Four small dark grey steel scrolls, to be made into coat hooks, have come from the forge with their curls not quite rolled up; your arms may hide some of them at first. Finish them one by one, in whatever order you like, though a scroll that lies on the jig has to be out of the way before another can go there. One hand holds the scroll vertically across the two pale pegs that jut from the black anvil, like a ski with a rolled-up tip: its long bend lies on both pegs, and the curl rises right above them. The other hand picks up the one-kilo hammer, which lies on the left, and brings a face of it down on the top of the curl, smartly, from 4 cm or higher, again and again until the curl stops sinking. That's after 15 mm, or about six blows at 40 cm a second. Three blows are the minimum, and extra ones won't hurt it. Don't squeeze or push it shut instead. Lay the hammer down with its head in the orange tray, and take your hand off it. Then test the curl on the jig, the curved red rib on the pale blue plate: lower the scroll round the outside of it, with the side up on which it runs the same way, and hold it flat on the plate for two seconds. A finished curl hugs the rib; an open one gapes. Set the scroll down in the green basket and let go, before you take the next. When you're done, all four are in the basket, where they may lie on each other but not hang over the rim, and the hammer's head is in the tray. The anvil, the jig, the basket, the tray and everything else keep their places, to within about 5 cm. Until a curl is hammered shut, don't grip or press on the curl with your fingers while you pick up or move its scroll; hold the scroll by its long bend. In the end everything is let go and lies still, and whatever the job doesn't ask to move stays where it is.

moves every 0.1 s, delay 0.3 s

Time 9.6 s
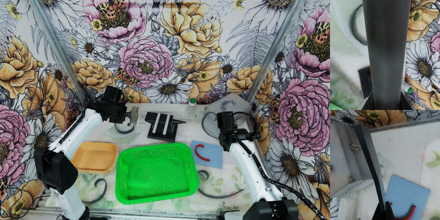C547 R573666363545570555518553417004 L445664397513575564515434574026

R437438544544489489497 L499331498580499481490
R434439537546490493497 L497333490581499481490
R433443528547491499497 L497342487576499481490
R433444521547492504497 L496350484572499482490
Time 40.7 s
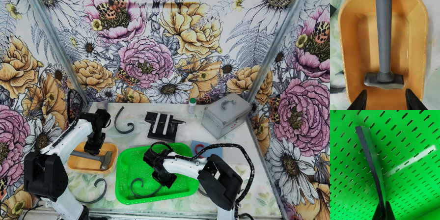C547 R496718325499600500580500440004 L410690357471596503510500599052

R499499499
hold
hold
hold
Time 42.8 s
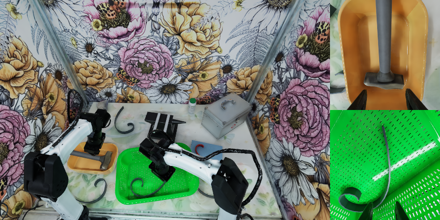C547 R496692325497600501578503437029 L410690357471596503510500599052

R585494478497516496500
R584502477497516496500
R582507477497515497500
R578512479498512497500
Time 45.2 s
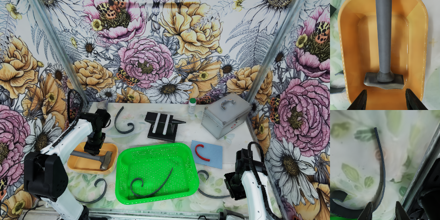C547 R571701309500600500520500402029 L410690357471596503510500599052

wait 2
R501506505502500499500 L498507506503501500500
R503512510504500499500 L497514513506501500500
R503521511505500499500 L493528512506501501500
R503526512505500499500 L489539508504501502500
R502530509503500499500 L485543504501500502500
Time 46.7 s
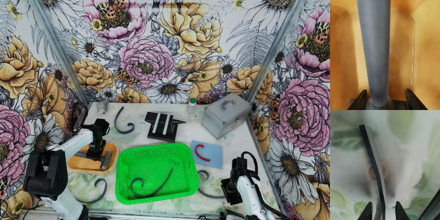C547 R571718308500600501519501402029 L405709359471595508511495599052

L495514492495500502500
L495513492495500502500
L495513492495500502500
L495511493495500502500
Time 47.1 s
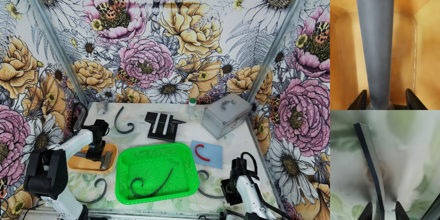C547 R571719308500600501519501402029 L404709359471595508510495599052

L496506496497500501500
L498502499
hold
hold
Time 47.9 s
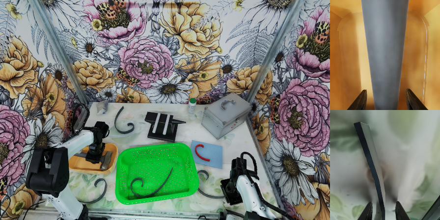C547 R571719308499600500519500402029 L403712357470595504510500599052

L500499500500500500475
L500499500500500500475
L500499500500500500474
R501494499499499501497 L497485504503500502490
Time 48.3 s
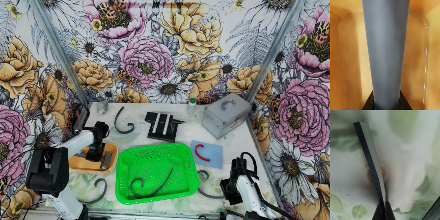C547 R571719309499600500520500402004 L403713357470595503510500599026

R502488498499497501497 L494471507506500504490
R506475497499497501497 L494457504505500504490
R510462498 L494443501503500504490
R515447511503498497497 L494422501505499504490
R517438520506497493497 L495406505508499503490
R518436537510494488497 L500399510515499502490
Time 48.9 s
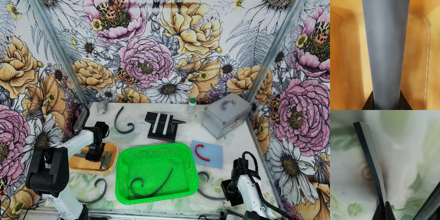C547 R572715307498600497520498402004 L403711355469595500510504599026

R519436549514492484497 L505398510519499501490
R516439562517489482497 L516404518529501499490
R514439571521488480497 L525408526536502497490
R509438578525488479497 L534410534544503495490
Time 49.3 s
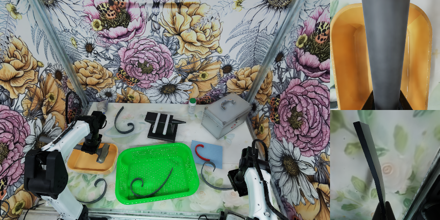C547 R578697317508599507524505403004 L403690360470595506510497599026

R505436584529489478497 L537407542549504493490
R499433587534490479497 L537404547553504491490
R494429589537491480497 L537398552556504489490
R485425588542492482497 L536391555560504487490
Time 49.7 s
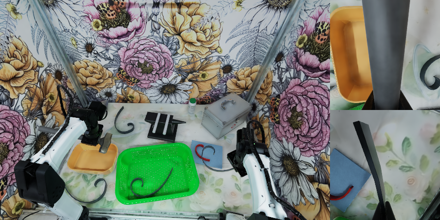C547 R580683336523594524541513410004 L413675365475593527516477596026

R478421589545493484497 L537385556562504485490
R468418585550495488497 L536381554564505483490
R461415582553497491497 L535377552565505481490
R452414573556499496497 L534373548566506479490
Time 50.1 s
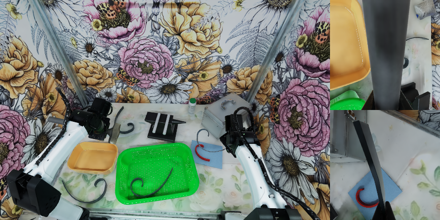C547 R575671358533580550557526422004 L425664374486583554521449584026

R445417565558500501497 L534364546568507477490
R438428550557501507497 L533355542571509475490
R435435538556502512497 L533345537574511473490
R431444525554502518497 L531344532575511472490
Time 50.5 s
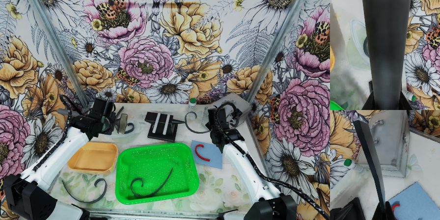C547 R559658378532553579568545442004 L434660383496567574521428567026

R430448515552502523497 L530344528576512471490
R435460505547502525497 L527353525572512472490
R440471499541501526497 L525361523568511473490
R457484496532502523497 L521370519561509476490
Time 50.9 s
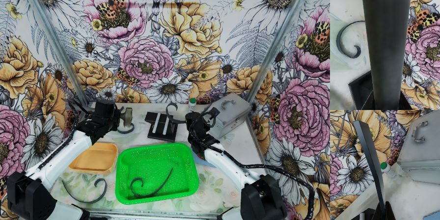C547 R534659388524525594571561465004 L440657391505553585518416551026

R472493496525502520497 L518379515554508479490
R489494498518503515497 L516382513550507480490
R497495499513502512497 L514384510547506482490
R501483500512503511497 L510381508545505483490
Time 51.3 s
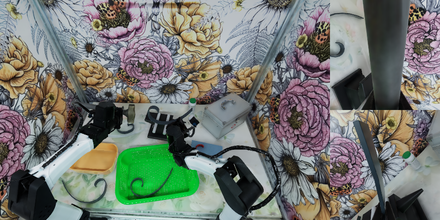C547 R515668388518510598567571481004 L443656394511542590514409540026

R501473501513502512497 L508375505545504483490
R501472501512502511497 L507371505545503483490
R501472501512502511497 L506369505545503482490
R501472501512502511497 L506371504545502483490
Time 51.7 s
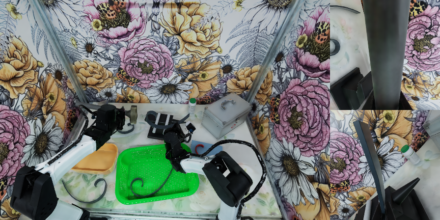C547 R514674387519509598567572481004 L445660396514541590514409539026

R500472501511502511497 L506372504544502483490
R501474501511502510497 L505374503544502483490
R500476501509501509497 L504378502542502484490
R499479501508500508497 L503384501540502485490
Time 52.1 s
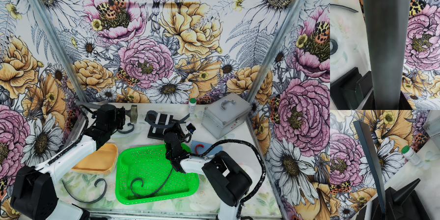C547 R515673387519507598566573482004 L445658396515538591513408536026

R498483501506500506497 L502395502537501486490
R498487501505500505497 L502414503532500488490
R498490501503500504497 L502439504525500490490
R498493501502499502497 L502461505519500493490
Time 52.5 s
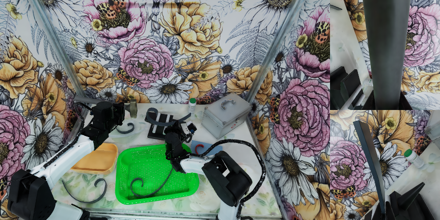C547 R515670388520502598562577485004 L446643396519524595508403523026

R498497500 L502475506514500495490
L502479505512500495490
L502481505511500495490
L502483505510500496490
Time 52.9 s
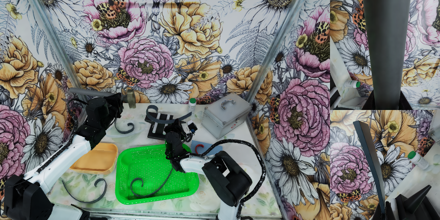C547 R515667388521500598559579488004 L446632397520511597503401511026

L501487504509500497490
L501490504507500497490
L501491503506500497490
L501490502506500497490
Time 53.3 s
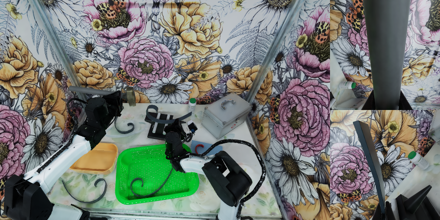C547 R515667388521500598559579488004 L446629397520506598501400506026

L500486501507500497490
L500482500508500497490
L500479499509500496490
R500500500 L500500500500500500490
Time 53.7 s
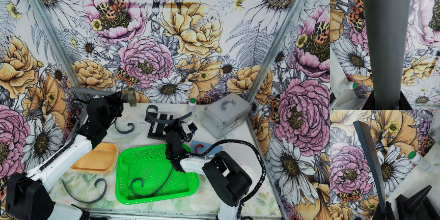C547 R515667388521500598559579488004 L447632398520508598502400508026

hold
hold
L500496500
L500493500
L500492500503500499490
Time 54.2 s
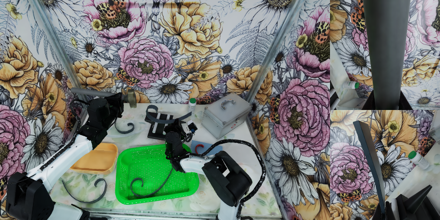C547 R515667388520500598559579488004 L447634398520511597503401511026

L500491500504500499490
L500491501504500499490
L500490500504500499490
L500490501504500499490
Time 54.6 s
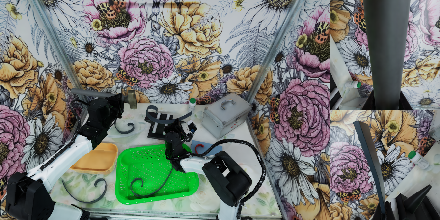C547 R515667388520500598560579488004 L447635398520512597503401512026

L500490501504500499490
L500490501504500499490
L500490501504500499490
R500501500502500502497 L502483501508499497490
R499502500503500504497 L504475502511497496490
R499507500503499504497 L512471502514496495490
R498515500503499504497 L518465503516496494490
R498524500502499503497 L529465502516498494490
R497533501 L534464502515499494490
R497536501498499500497 L536463502514499495490
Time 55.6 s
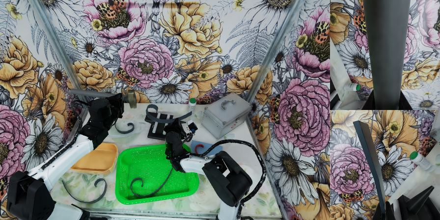C547 R515665388520497598558581490004 L448635399516510598503400509026

R498532500 L536460503514499494490
R498526499498499500497 L530457502514499494490
R498523499498500500497 L524458500513500493490
R498521500 L512459499512500493490
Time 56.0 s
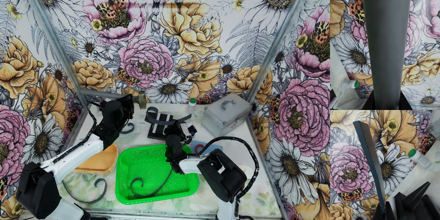C547 R514672388520498598558581490004 L461637399518509598504400508026

R498520500 L504461499512499493490
R499518499 L498462500511498494490
R499516499 L498463500511498494490
R499516499 L499464500511498494490
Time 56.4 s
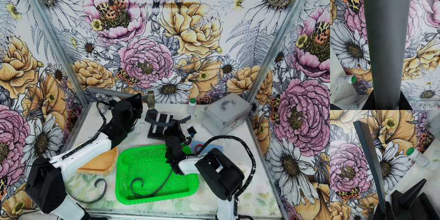C547 R514674388520498598559580490004 L469636399521506598504400506026

R500515499 L499465500510499494490
R501510499 L499467499510499494490
R501503500 L500472498509500494490
L500479498508500495490
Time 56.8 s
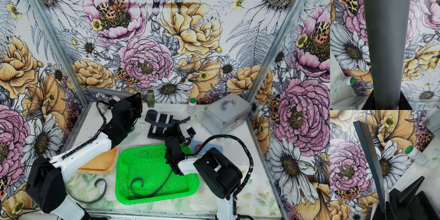C547 R514677388519499598559580489004 L468634399519505598504400504026

L501484498506500496490
L501485498506501496490
L500485499506501496490
L500485499506501496490
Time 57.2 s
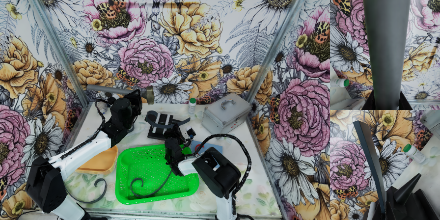C547 R514678388519499598558581489004 L468630400518502598502400501026

L501485498506501496490
L501486498506501496490
L500486499506500496490
L500486499506500496490
L500485499506500496490
L499485499506500496490
L499485499506500496490
L499527500506501495490
L499569501506501494490
L500574501505501495490
L502564503501501497490
L501488502503501496490
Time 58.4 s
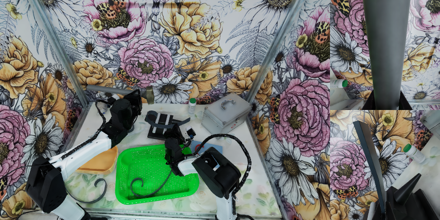C547 R514678388519499598558581489004 L467634399518496598499400496026

L498436499
L497428498
L495424494504500498490
L492487491506500497490
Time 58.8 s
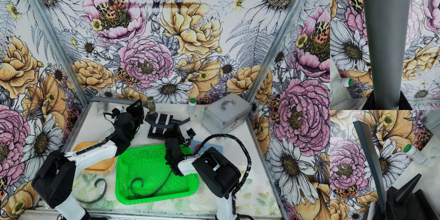C547 R514678388519499598558581489004 L469645400519500598498400500026

L493557492503500499490
L496580496
L499578502496500503490
L500503503
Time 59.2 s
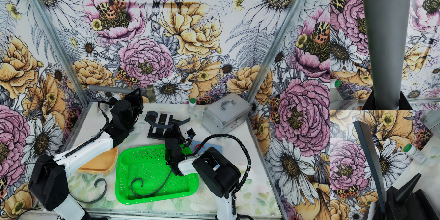C547 R514678388519499598558581489004 L468631399519490598493401491026

L497433499
L496426498
L494422494505499499490
L491485490506499497490
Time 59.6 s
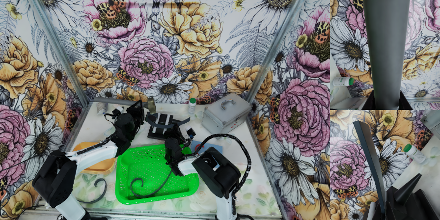C547 R514678388519499598558581489004 L469647400520500598498400500026

L492555492504500498490
L495579497
L498579502496500503490
L500503503
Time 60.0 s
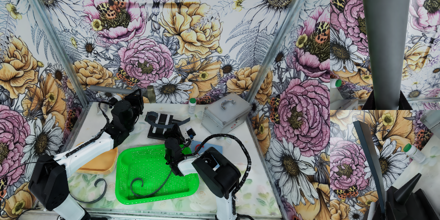C547 R514678388519499598558581489004 L468631399519490598493401491026

L496431499
L495424498
L493420494505499499490
L490483490507499497490
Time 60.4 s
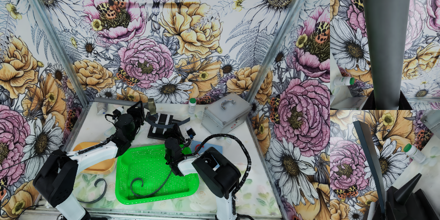C547 R514678388519499598558581489004 L469648401520500598498400500026

L491553492504499498490
L494578496
L497579502495499503490
L499504503
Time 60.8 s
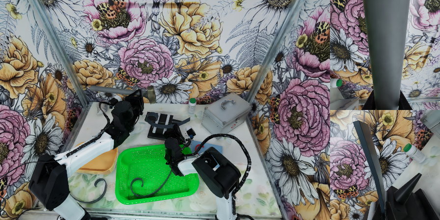C547 R514678388519499598558581489004 L468632399520490597493401491026

L497431499503500500490
L496424498
L494419493505500498490
L491483490507500496490
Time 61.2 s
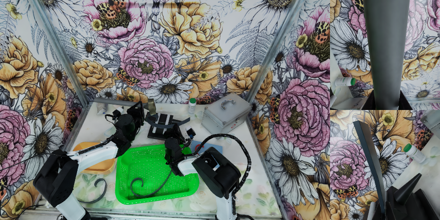C547 R514678388519499598558581489004 L469648401520501598499400501026

L491553492504499498490
L494579497
L498580502496499503490
L500505503498500502490
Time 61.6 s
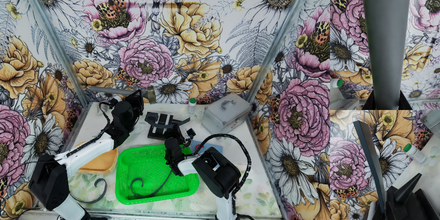C547 R514678388519499598558581489004 L468632399519490598493401491026

L499433498
L499425497
L498421492504501499490
L495483488507501497490
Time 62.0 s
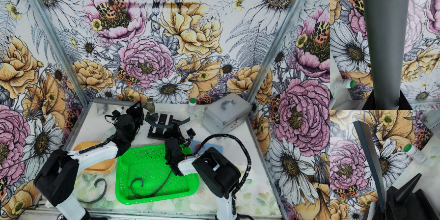C547 R514678388519499598558581489004 L468649401518500598498400500026

L495553491504501498490
L496579495
L501580501495501503490
L502505502498501502490
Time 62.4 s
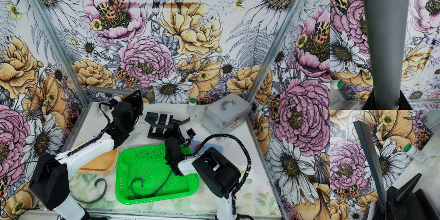C547 R514678388519499598558581489004 L467633400518490598493401491026

L502435497
L501428497
L499424492504501499490
L495440487506501497490
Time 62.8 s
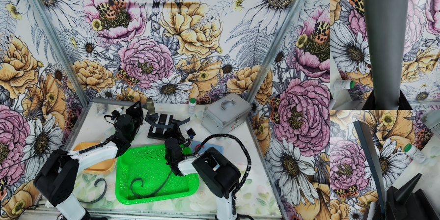C547 R514678388519499598558581489004 L467649401518499598498400499026

L494464489504501498490
L497485492
L498496495
L499496496
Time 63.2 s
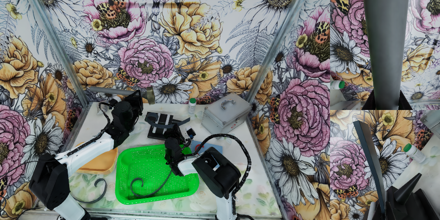C547 R514678388519499598558581489004 L468630401518494598496400495026

L498491495
L499488495503501498490
L499487495504501498490
L498487495504500497490
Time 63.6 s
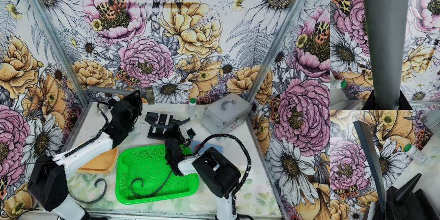C547 R514678388519499598558581489004 L468632401518499598499400499026

L498487496504500497490
L498489497503500498490
L499493499503500498490
L500496500
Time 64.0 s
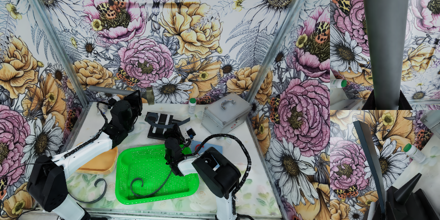C547 R514678388519499598558581489004 L467631400519498598498400498026

L501498501
L501498501
L501498501
L501498501
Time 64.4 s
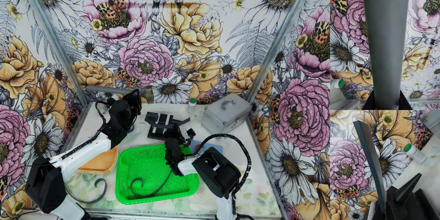C547 R514678388519499598558581489004 L467630399519497598498400497026

L501498501
L501498501
L500498501
L501498501
L501497501
L493494500501501499490
L486491500501502499490
R501496499 L473494496497500500490
R501490499 L458494493493496501490
R505478494498499501497 L452502485486491504490
R508466489497499500497 L453509480481489506490
R514456482492499500497 L460521475476489508490
R516449478488498501497 L464532475472489509490
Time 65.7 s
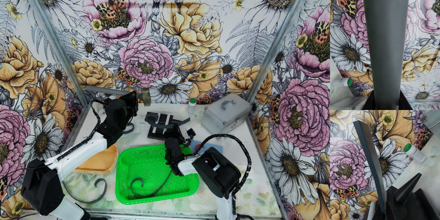C547 R514677388519501598558580488004 L459633399518508598503400507026

R520455476481498501497 L463538474469489510490
R522465475475498500497 L459538473468488511490
R525481476470499500497 L453537470468487511490
R531496475466500500497 L450536468468487511490
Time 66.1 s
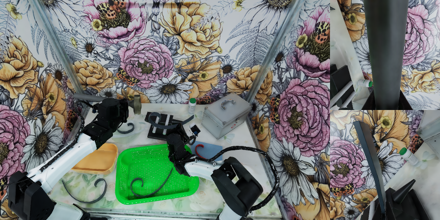C547 R519667380519513597562575478004 L450644392510535593512407534026

R537509473463501501497 L448538466467488512490
R539514470463502503497 L448543463464489513490
R540514468464503507497 L448549460462489514490
R540512467467504509497 L448555459459490514490
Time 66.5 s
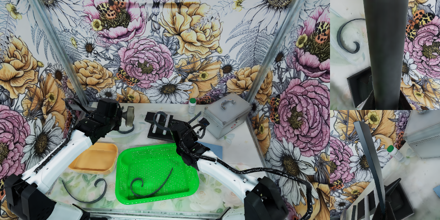C547 R528663374520543588563563455004 L438654384498562579517423561026

R538511469470505512497 L446560456456490515490
R536513471471506514497 L444561453453490515490
R533516474473507515497 L443559450453491515490
R531519477474508516497 L444555447453492514490
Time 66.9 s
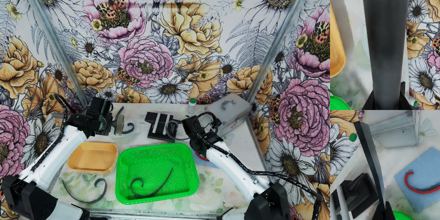C547 R543671366523574563557543430004 L425664376487580558515444581026

R529524481475509517497 L453554452459493512490
R528525483476509518497 L462553457464495511490
R527526487478510518497 L474549461471497509490
R526527490479511519497 L482548460473498508490
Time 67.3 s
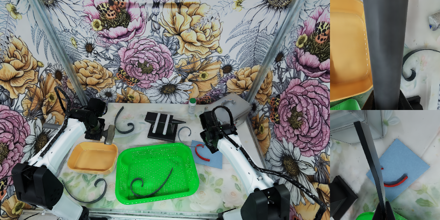C547 R557680357518592535541526412004 L411677371477592532510470595026

R523529497484510517497 L485540456473498508490
R520531503488509514497 L485532455473498508490
R512530506494505510497 L484525456474498508490
R506530508498502507497 L485523457474498508490
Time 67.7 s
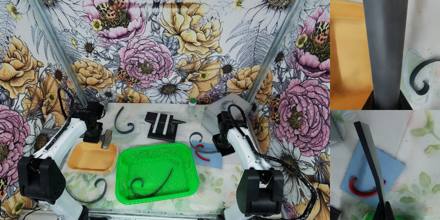C547 R570693353507599509521507402004 L408685371476593526508475596026

R500526502499500505497 L484523456474498508490
R496522495497498504497 L484523456474498508490
R495512495497498504497 L484523456474498508490
R495504499499498503497 L484523456474498508490
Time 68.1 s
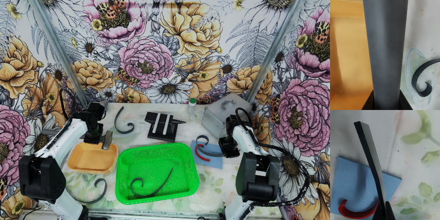C547 R575703353502600502513502401004 L408685371476593526508475597026

R496500501500498503497 L485521456475499508490
R496499500500498503497 L486515456477499508490
R496499499499498503497 L488508459480499507490
R495499498499498503497 L491503464484500505490
